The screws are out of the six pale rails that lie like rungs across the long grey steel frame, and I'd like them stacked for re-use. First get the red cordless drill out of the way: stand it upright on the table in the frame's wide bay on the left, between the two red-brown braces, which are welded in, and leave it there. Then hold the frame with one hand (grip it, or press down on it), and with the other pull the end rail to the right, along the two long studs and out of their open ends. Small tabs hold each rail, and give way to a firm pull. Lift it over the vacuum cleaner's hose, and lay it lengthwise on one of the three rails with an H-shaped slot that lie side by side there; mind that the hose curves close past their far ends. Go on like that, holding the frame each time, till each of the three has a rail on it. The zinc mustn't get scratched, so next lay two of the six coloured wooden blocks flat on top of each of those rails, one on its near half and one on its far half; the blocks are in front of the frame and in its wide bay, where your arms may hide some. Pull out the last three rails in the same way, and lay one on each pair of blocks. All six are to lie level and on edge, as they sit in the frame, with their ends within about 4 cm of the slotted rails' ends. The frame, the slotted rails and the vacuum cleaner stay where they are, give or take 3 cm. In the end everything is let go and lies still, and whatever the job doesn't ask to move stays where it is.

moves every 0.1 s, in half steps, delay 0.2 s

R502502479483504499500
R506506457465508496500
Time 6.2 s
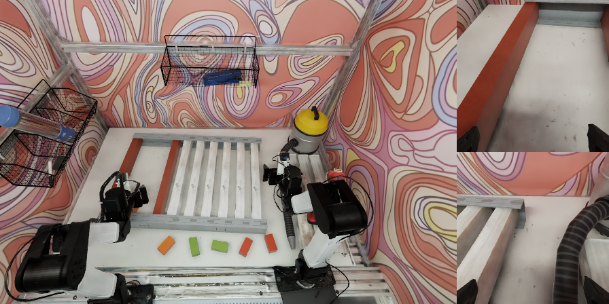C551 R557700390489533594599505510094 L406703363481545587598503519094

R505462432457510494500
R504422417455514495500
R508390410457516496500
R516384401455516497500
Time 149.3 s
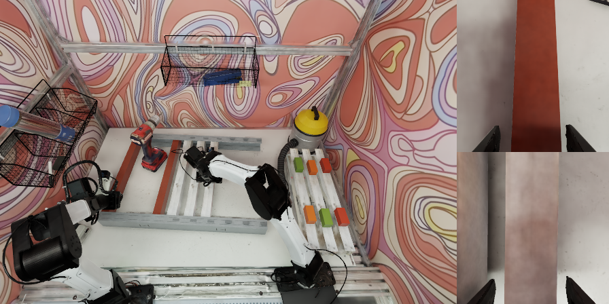C551 R487713382502590543600500494045 L387714360502576564600500497040

R501508498497500505467 L502490512506504498470
R501508496497500505467 L502490512506504498470
R499508496497500505467 L502490512506502498470
R546528486490504482490 L485532471484490501490
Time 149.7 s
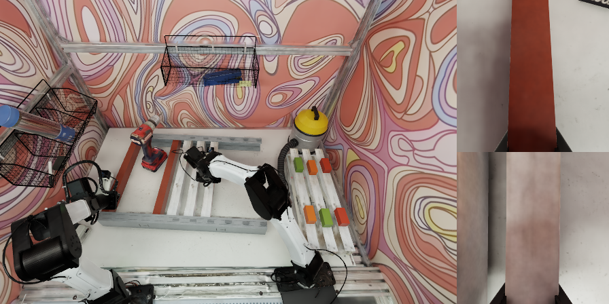C551 R486713382502590543600501494034 L387714360503576565600500495030

R594548480482508460490 L469574430460478506490
R603574467472510469490 L467572431462478505490
R608598455465514479490 L465568433464478505490
R605594454467514487490 L472568433466478504490
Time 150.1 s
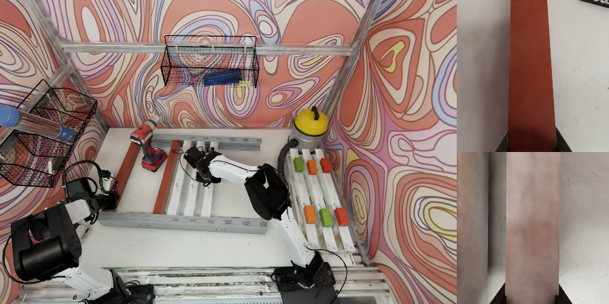C551 R487713382502590543600501494034 L387714360504576564600500494030

R602584457467514495490 L477570436465480502490
R631556465471508444490 L455566432465474508490
R660530471474502393490 L433564430463466517490
R661532473474504391490 L433564430463466517490
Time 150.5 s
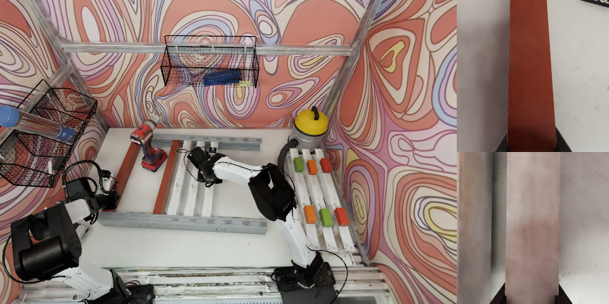C551 R487713382494589545599509495035 L387714360504577564600500494030

R659532473478504404490 L433564428463466517490
R656534470479506423490 L433564428463466517490
R654534470478506427490 L433564430463466517490
R616518490492506465490 L482568434465482500490
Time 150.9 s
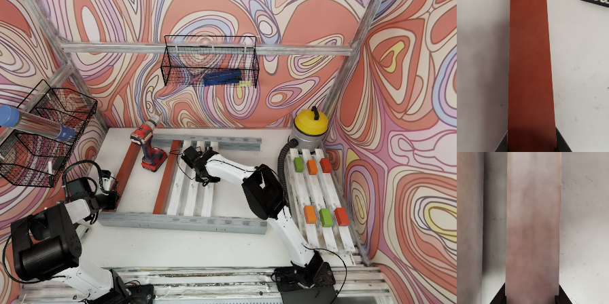C551 R487713382508590543600493495034 L387714360504577564600500494030

R576504509502508501490 L532572440466498483490
R582502501501506502490 L530572439466496485490
R590496494495504497490 L525572438466496485490
R577496492491504490490 L515542466483496491490
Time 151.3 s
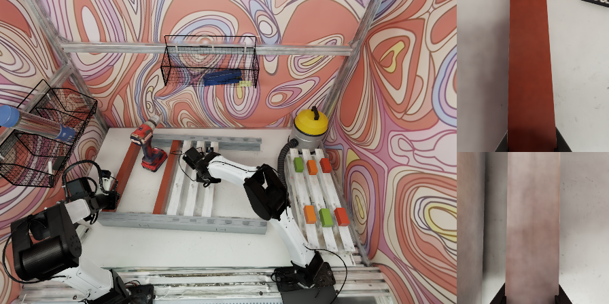C551 R488714382502589546600499496034 L387714360504577564600500494030

R560496490491508492490 L507510496497498497490
R552496493493510490490 L507512494
R546494493493508490490 L507512494496498495490
R546494493493508490490 L504514493496498495490
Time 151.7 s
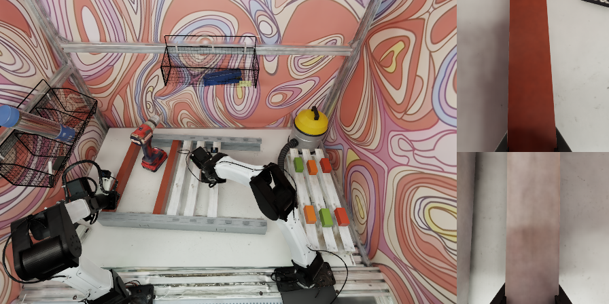C551 R491713382501589545600500498034 L387714360504577564600500494030

R546494493493508492490 L507514494496498495490
R546494493493508490490 L507514494496498495490
R546494493493508490490 L507514494496498495490
R543496491493506492490 L507514494496498495490
R538496493495506491490 L507514494496498495490
R527496494498504492490 L507514494496498495490
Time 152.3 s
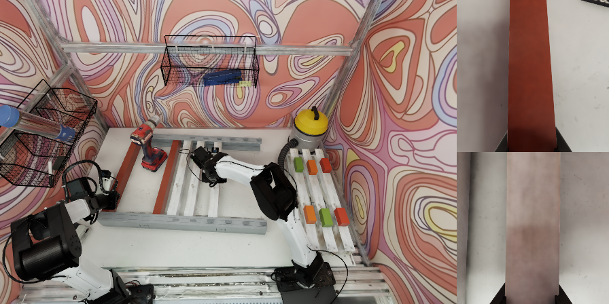C551 R493713382502590544600499497034 L387714360504577564600500494030

R506496498 L507514494496498495490
R487496500 L507514494496498495490
R482496501505494503490 L507514494496498495490
R482496501505494503490 L507512494496498495490
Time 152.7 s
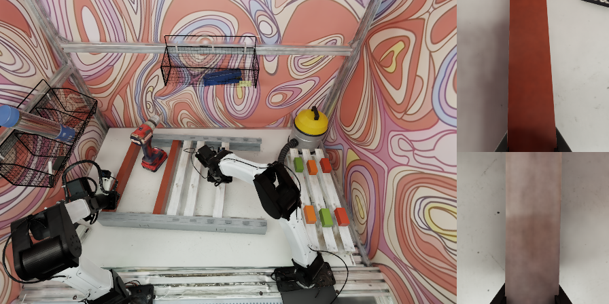C551 R500713381509591540599494492034 L387714360504577564600500494030

R486496502503496503490 L507514494496498495490
R486496502503496503490 L507514494496498495490
R488496502 L507514494496498495490
R488498502 L507514494496498495490
R488496502 L507514494496498495490
R489496503 L507514494496498495490
R489496503 L507514494496498495490
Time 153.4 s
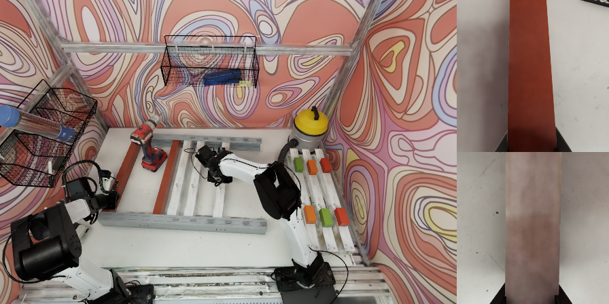C551 R500713381509591541599494492034 L387714360504577564600500494030

R490498503 L507512494
R493496504 L507514494496498495490
R495498506 L507514494496498495490
R495498506 L507514494496498495490
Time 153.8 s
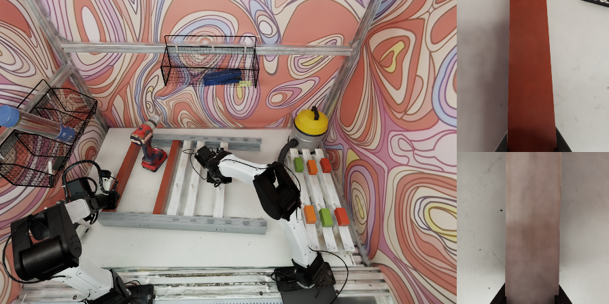C551 R499713381509591541600493494034 L387714360504577564600500494030

R495498506 L507512494
R550508491496502495490 L507512494496498495490
R601520476491504484490 L507512494496498495490
R628518474492502486490 L507514494496498495490
R640516481492498488490 L507514494496498495490
R638514481491494490490 L507514494496498495490
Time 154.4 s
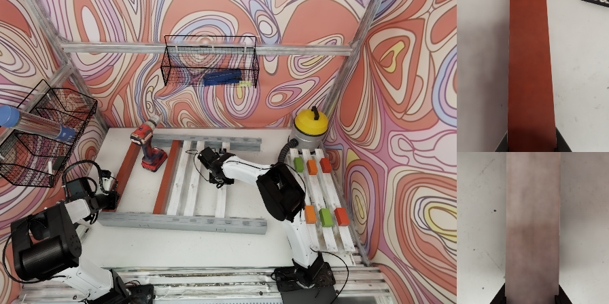C551 R503713380507590543600496493034 L387714360504577564600500494030

R628514482491492492490 L507514494496498495490
R620514483490490495490 L507514494496498495490
R614512483491490497490 L507512494496498495490
R613510487494490500490 L507514494496498495490
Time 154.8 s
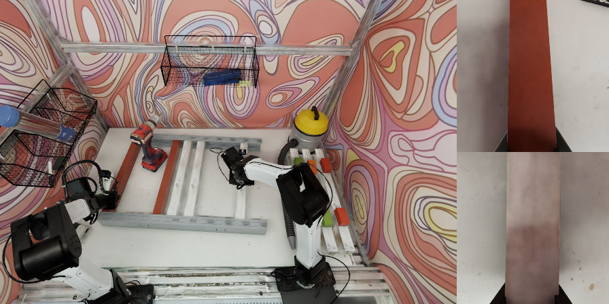C551 R526713379509590543599494492034 L387714360504577564600500493030

R614506489496492499490 L506514492496498495490
R608506491497492503490 L507514494496498495490
R594502493498492507490 L507514494496498495490
R567502494498492509490 L507514494496498495490
